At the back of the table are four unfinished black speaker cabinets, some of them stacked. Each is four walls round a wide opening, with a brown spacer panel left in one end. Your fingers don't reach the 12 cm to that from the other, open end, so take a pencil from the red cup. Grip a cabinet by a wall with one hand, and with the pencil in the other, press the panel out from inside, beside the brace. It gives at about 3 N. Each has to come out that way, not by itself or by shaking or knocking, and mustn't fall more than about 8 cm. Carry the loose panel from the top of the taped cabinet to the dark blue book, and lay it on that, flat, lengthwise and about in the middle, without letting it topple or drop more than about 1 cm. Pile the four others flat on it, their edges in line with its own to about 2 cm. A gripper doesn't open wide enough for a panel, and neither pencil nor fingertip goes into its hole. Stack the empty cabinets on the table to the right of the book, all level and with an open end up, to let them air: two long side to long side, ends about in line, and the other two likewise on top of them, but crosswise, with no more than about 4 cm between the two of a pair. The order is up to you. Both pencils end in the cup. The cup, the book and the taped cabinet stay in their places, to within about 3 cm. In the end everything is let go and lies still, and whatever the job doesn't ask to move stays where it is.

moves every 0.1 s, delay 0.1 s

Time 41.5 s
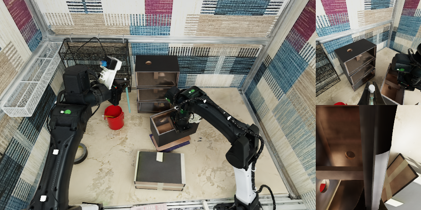C550 R530687364494600504539506408009 L478614370563523574576501435004

R500495500
R499495500
R499497500500501502492 L503501500500498499497
R498498500 L507501500501497497497
R497501499499501503492 L514504499502493494497
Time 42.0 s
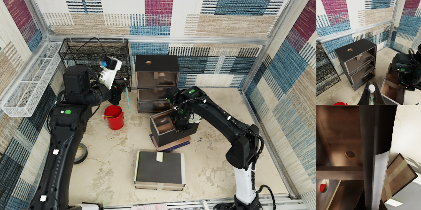C550 R530687364494600504539506408009 L479616370563523574577500436004

R496504498498501503492 L521502498504490490497
R494509497497501504492 L527500498507486486497
R492513496495502505492 L529496500510481483497
R493512496496502505492 L528497503511478481497
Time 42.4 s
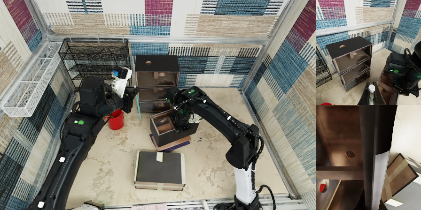C550 R529688363493600503538505408009 L492623366560517578580493441004

R494508496496501505492 L526496505512476479497
R496505497497501504492 L510489508510479483497
R496503498498501504492 L502495510509482487497
R497503498498501503492 L500501512508484491497
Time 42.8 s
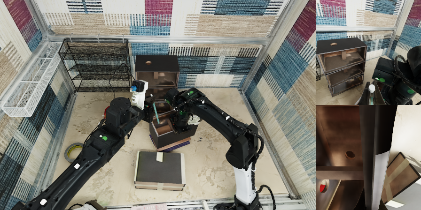C550 R528689363492600502538504408009 L500627367549506587587486452004

R497503498498501503492 L504512509506488494497
R498502498498501503492 L509522508503493498497
R499500498 L507528511502494500497
L508533512501495502497
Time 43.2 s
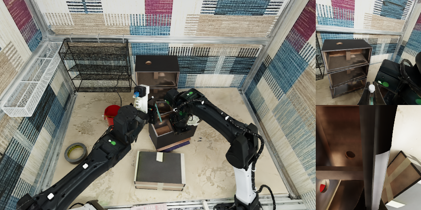C550 R528691362491600500537503407009 L502634368543505590590486458004

R500497499 L511538511500497504497
R500497500 L512538510500498505497
R501498501 L511538509501498505497
L508523507502499503497
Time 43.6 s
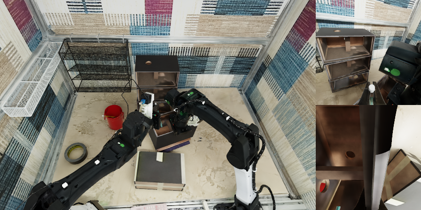C550 R527690362489599500537504407009 L506651371541511590591490460004

L508524507502499503497
L509524507503499504497
L510528507502499504497
L510531506501499505497
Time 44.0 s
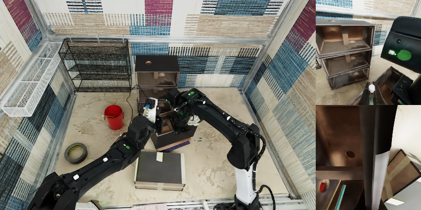C550 R528689362489599500537504407009 L508658372541513590591492460004

L508525506501499504497
L506516505502499503497
L505512504502499502497
L504510503502499502497
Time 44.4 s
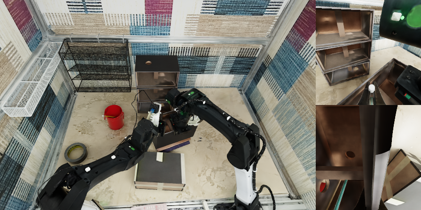C550 R528689362489599500537504407009 L510665373540515590591495460004

R499501500 L503512502501499503497
R498500499 L501514502499499503497
L501512501499499503497
L500513501498499504497
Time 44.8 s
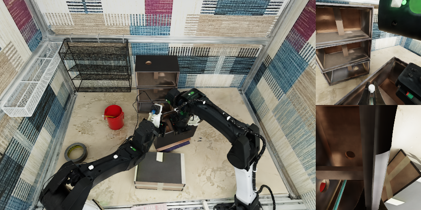C550 R528689362489599500537504407009 L511667374540515590592496460004

R499499500 L500516500498499504497
L500518500497499505497
R498499500 L500520500496500505497
R498498500 L499523500496500506497
R497498500 L499523500496499506497
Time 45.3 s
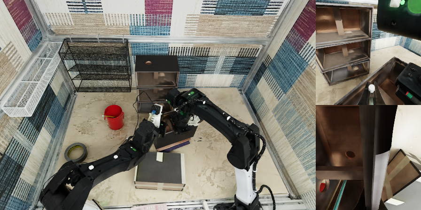C550 R528689362489599500536504407009 L511667373540515590592496460004

R497499500 L499523500496499506497
R497500500 L499524500495499506497
R496501500 L499525500495499507497
R496502500 L498525500495499507497
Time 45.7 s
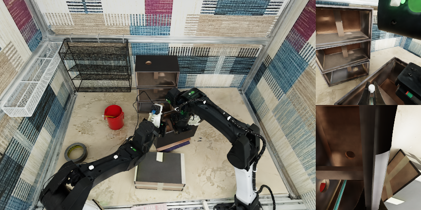C550 R528689362490599501536504407009 L511666373540514590591496460004

R496502500 L498525501495499507497
R496502500 L498525500494499507497
R496500499 L497523500495499506497
R497498499 L496520499495499506497
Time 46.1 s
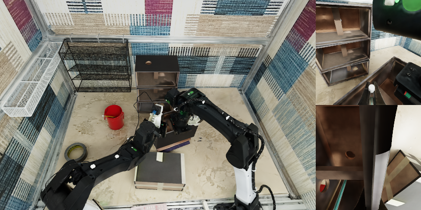C550 R528690362491600499536502407009 L512668374540515590592496460004

R497496500 L496517499496499505497
R498496500 L498515499496500505497
R498496500 L498515499496500504497
R498496500 L498514499496500504497
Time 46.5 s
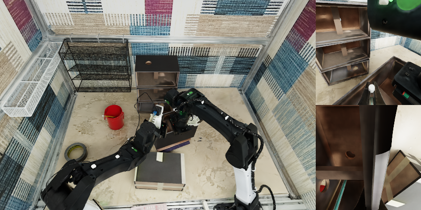C550 R528690362491600499536503407009 L512668373540515590592497460004

R498496500 L498514499496500504497
R498495500 L498518498495500505497
R498494500 L498521498494500506497
R498494500 L498524498493500507497
R499493500 L497527497492500508497
R499493500 L497527497491500508497
R499492500 L497530497490500508497
R499491500 L497533497489500509497
R499492500 L497534497489500509497
R498492500 L497537496488501510497
R498492500 L496542495487501512497
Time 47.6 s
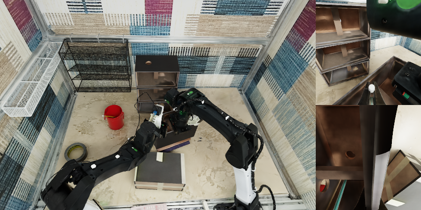C550 R528690362492600500536503407009 L512668374540515590592497460004

R498492500 L496542495487501512497
R498493500 L496543495487501512497
R497495499 L495545495486501512497
R497496499 L495545495486500512497
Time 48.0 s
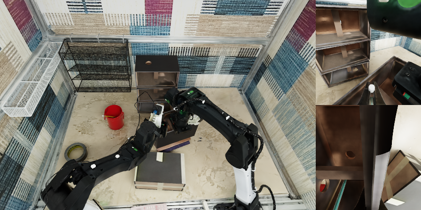C550 R528689363492600501536503407009 L512667374540514591592497460004

R497496499 L495545495486500512497
R497496499 L495545494486501512497
R497496499 L495546494486500512497
R497497499 L495546494486500512497
R497497499 L495546494486500512497
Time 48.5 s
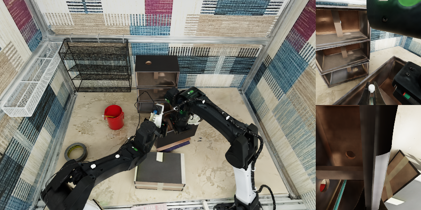C550 R528687363491600501536504407009 L512670374539518590592499460004

R497498499 L495545495486500512497
R500500500 L500500500500500500497
R500500500500500500492
hold
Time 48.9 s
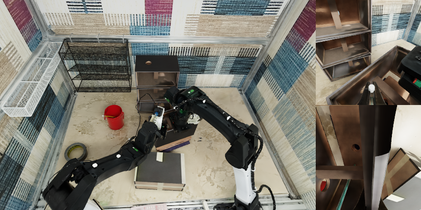C550 R527686363490600502537506407009 L511671374538519590592501461004

R500503499 L500503499
R500505498 L500505498
R500504498 L501506498497501501497
R500504498 L501506498497501501497
R500504498 L500506498497501501497
R500504498 L500506498497501500497
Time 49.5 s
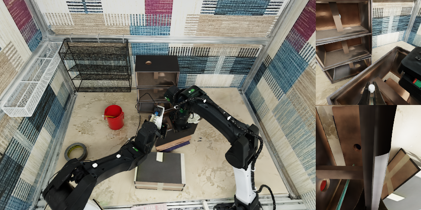C550 R527686363490600503536506407009 L511671374538519591592502461004

R500504498 L500505498497501500497
R500504498 L500506498497501500497
R500504498 L501506498497501500497
R500504498 L500506498497501500497
R500504498 L500506498497501500497
R500503499 L501505498497501500497
R501502499 L501504498
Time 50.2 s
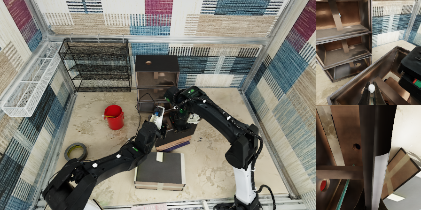C550 R527686363490599502537505407009 L511672374538520591592502461004

L501503499
L501503499
L501502499
L501502499
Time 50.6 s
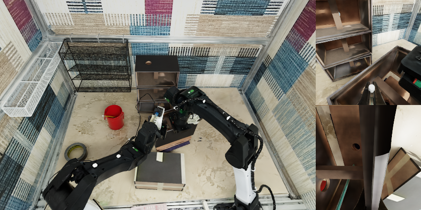C550 R527687363490599501537505407009 L511672374537520590592503461004

L501502499
L499485498500501495497
L494455496504501489497
L491439494507502486497
R503500501 L493440496507502486497
R506500504502501497492 L498443499509502485497
R509500506503502496492 L504449500509503486497
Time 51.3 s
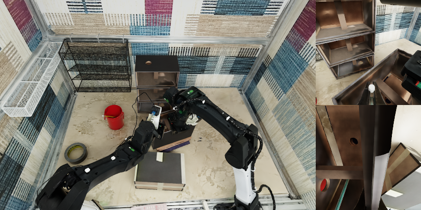C550 R525687361486599498538504407009 L508669372536522590593502462004

R509501506503502496492 L505451501509503486497
R509501506502502496492 L505450501509502486497
R507500504502501497492 L505449501510502486497
R504500502 L503452501510502487497
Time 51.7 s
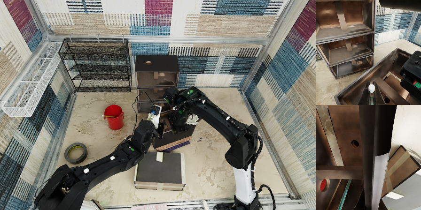C550 R526687362489599501538505407009 L508666372538520590592499462004

R503500500 L502464500508501490497
L501480501505501494497
L502494501
hold
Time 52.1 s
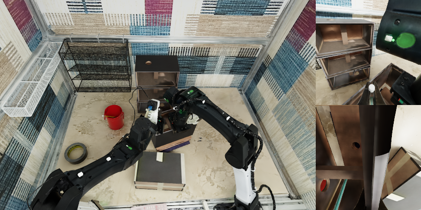C550 R526686362489599502537505407009 L509656372541510591591493460004

L500503501
L500503501
L500504501
L500504500
L500504500
L500504500
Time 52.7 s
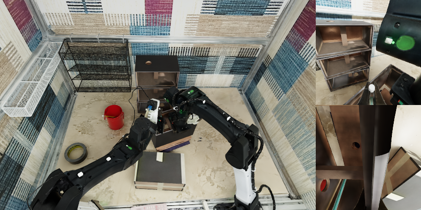C550 R526686362490599501537505407009 L509656372541509591591493460004

L500504500
L500504500
L500504500
L500504500
L500504500
L500503500
L500503500
L500503500
L500503500
R500501500 L500503500
R501502500498500500492 L500503500
R501503500 L500502500
R500502500
R499502499
R498502499
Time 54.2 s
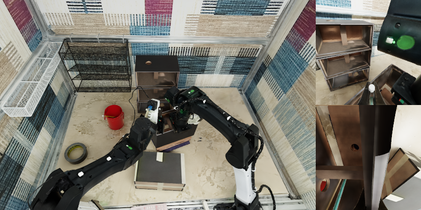C550 R528687363490600501537504407009 L509657372541510591591493460004

R498502499
R498502499
R498502499
R498502499
R498502499
R498502499
R498502499 L498495499
R499502500 L497490498500500499497
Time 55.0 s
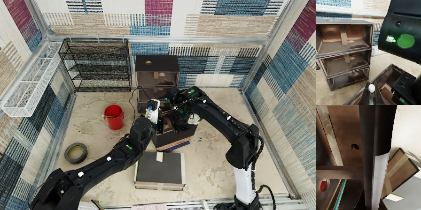C550 R527687362490599500537504407009 L509657372541511591591494460004

R499502500 L493475496501500497497
R499502500 L489457495503500494497
R499502500 L490453495505500493497
R499502500 L489444493506500490497
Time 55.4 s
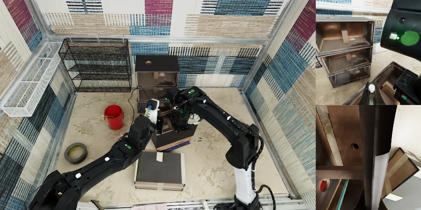C550 R527687362489599500537504407009 L507653372540511591592494461004

R499502500 L489446492505501490497
L488444492503501490497
R499502500 L490454493503501492497
L490453491503501492497
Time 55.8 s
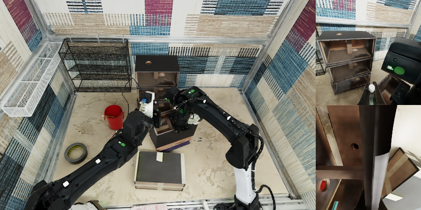C550 R527687362489599500537504407009 L504640371540505592591489461004

L489454490502502492497
L487448490503502491497
L482441489503503491497
L479441489503504493497
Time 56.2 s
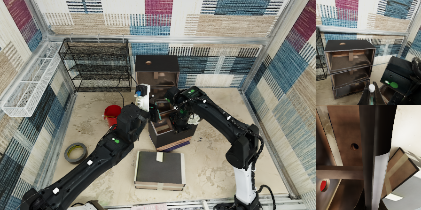C550 R527687362489599500537504407009 L500629370540502591591486460004

L482453490502505495497
R506501501500501500492 L478467493499510502497
R511500501500502500492 L473479496495515509497
R526498503500504500492 L469484498494518513497
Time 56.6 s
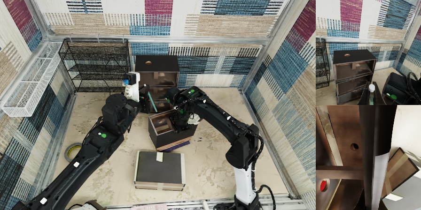C550 R527688362490599499537503407009 L490617371543502590590486458004

R538493503500506500492 L474488495494521516497
R537487504502506501492 L491500492493520513497
R541478504505506502492 L497507491492520513497
R542474503506505503492 L496507490493519512497
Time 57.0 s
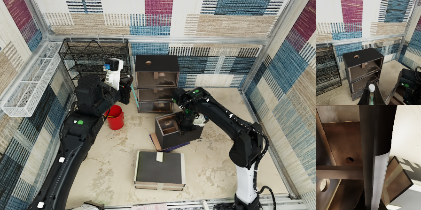C550 R540690364491600497529499404009 L480614373554515583584496446004

R545475500505505503492 L490500491495518512497
R535480498504503502492 L491497491497514509497
R537485498503504501492 L501498489498512505497
R539487497502504501492 L507500488498509502497
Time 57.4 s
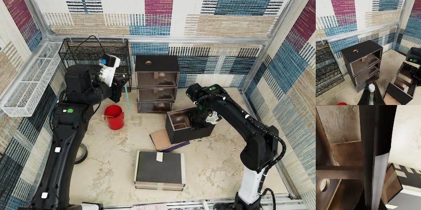C550 R550686366490600500523502403009 L476614373559523577579501439004

R544488496501504501492 L506498490499506501497
R534487496502503501492 L504494493501504500497
R536488492502504501492 L503492494502503500497
R537490486502504501492 L502491495502502499497
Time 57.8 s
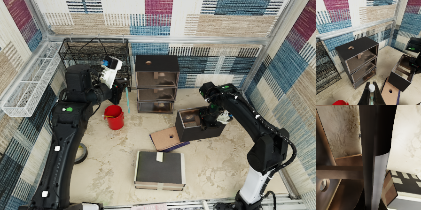C550 R563685367491600500517502401009 L478616372562525574577500436004

R535492482501503501492 L501491496
R535495475501503501492 L501494497
R533498471502504501492 L500497498
R529501470501503501492 L500498499
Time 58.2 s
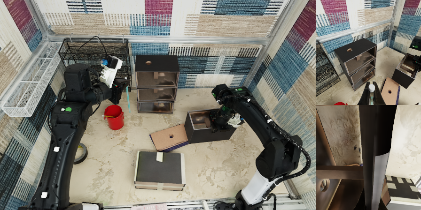C550 R574685361490600501512502401009 L478614371563524574576501434004

R527502467501503501492
R525505468501503501492
R524507467501503501492
R523509465500503501492
